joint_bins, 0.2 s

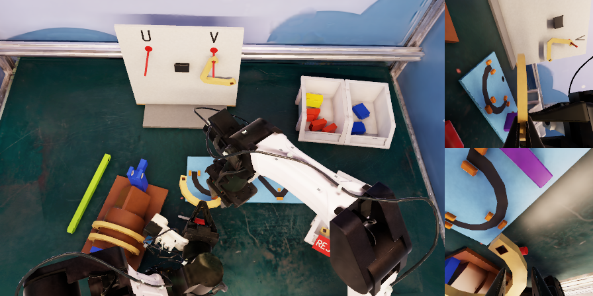R joints 37 115 93 -62 -15 88, 293 -31 81, -11 25 -96, -78 -62 -8, 25. L joints -69 113 35 62 -63 -93, 270 11 82, 99 -9 -14, 12 -24 96, 8. Camera -2 -3 859, 48 -4 -88, -2 -100 3

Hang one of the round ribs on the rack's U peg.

128 128 128 126 127 128 0 128 128 128 128 128 128 0
